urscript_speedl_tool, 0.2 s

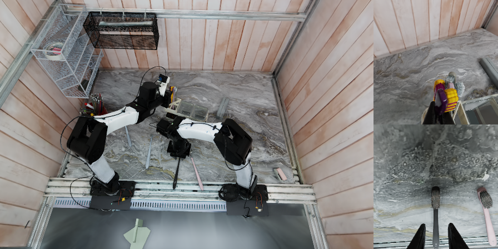R -39 923 345, -2 98 -19, 98 -1 -18, 29. L -88 790 638, 51 43 75, 85 -8 -53, 7. Camera 961, 0 87 50, 100 0 0

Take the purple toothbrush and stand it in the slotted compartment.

speedl(in_tool([0.005, 0.002, 0.018, -0.01, 0.00, -0.02]), a=5) # right
rq_move(180) # right
speedl(in_tool([-0.052, 0.004, 0.006, -0.01, -0.03, 0.03]), a=5) # left
rq_move(255) # left
